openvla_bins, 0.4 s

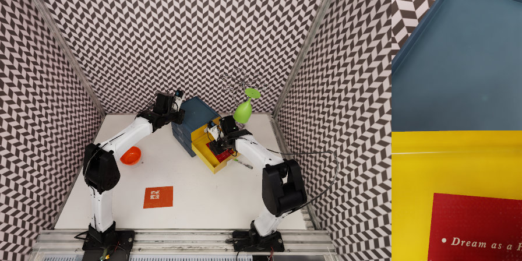R 101 76 893, -28 20 94, 81 -48 35, 56. L -72 -89 899, 40 -20 90, 88 36 -31, 5. Camera 870, -1 -64 -77

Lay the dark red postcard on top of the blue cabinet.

128 129 128 128 128 128 150 128 128 128 128 128 128 13
